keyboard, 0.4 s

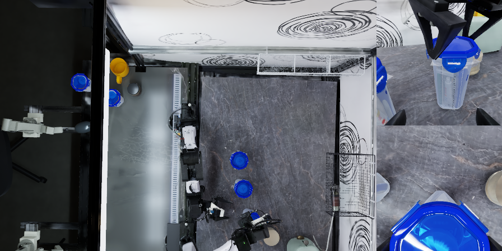R 280 1862 -423, 30 94 18, 50 0 -86, 86. L 171 1896 -376, 98 10 -20, -20 2 -98, 73. Camera 2016, -1 100 2, 100 1 0

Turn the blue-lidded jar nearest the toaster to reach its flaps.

R> f1 x6 L> x1
